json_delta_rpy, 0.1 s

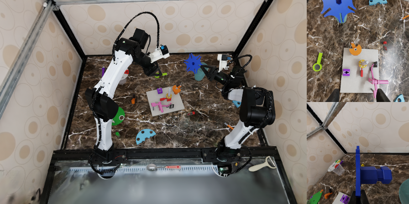R 448 -233 209, 68 73 -3, 61 -59 -54, 6. L 377 22 274, 9 -62 -78, -97 -25 8, 50. Camera -150 43 923, 47 1 -88, -2 -100 -2

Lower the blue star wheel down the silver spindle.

{"right": {"position": {"x": -2.9, "y": 5.1, "z": -0.5}, "rotation": {"roll": -2.9, "pitch": -2.9, "yaw": 0.8}, "grip": 0.00}, "left": {"grip": 0.52}}
